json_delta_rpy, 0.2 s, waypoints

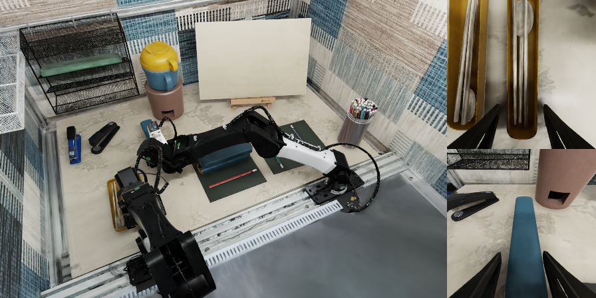R 388 203 45, 89 4 -45, 4 -100 0, 66. L 156 312 17, 40 -1 -92, -1 -100 1, 67. Camera -382 294 851, 61 -28 -74, -42 -91 0

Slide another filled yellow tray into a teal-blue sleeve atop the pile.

{"right": {"position": {"x": -0.8, "y": -1.3, "z": -3.0}, "rotation": {"roll": -0.6, "pitch": 0.3, "yaw": 0.0}}, "left": {"position": {"x": -0.7, "y": 0.8, "z": -1.2}, "rotation": {"roll": 0.4, "pitch": -0.5, "yaw": 0.2}, "grip": 0.73}}
